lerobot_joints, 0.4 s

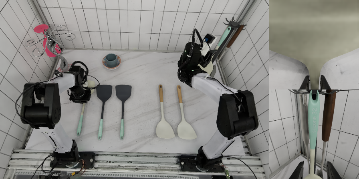R joints 16 99 69 30 70 1, 462 -335 305, 58 -81 -1, -81 -58 1, 31. L joints 0 101 60 -46 1 0, 307 307 22, 5 -2 -100, 1 -100 2, 15. Camera -126 30 850, 54 -1 -84, 2 -100 2
{"right_j1.pos": 16.2, "right_j2.pos": 99.5, "right_j3.pos": 68.5, "right_j4.pos": 29.6, "right_j5.pos": 70.2, "right_j6.pos": 0.9, "right_grip.pos": 33, "left_j1.pos": 0.5, "left_j2.pos": 101.4, "left_j3.pos": 60.0, "left_j4.pos": -45.7, "left_j5.pos": 1.2, "left_j6.pos": -0.2, "left_grip.pos": 16}

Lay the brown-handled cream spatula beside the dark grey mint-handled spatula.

{"right_j1.pos": 16.2, "right_j2.pos": 99.5, "right_j3.pos": 68.5, "right_j4.pos": 29.6, "right_j5.pos": 70.2, "right_j6.pos": 0.9, "right_grip.pos": 32, "left_j1.pos": 0.2, "left_j2.pos": 101.7, "left_j3.pos": 59.0, "left_j4.pos": -48.2, "left_j5.pos": 0.1, "left_j6.pos": -0.7, "left_grip.pos": 0}
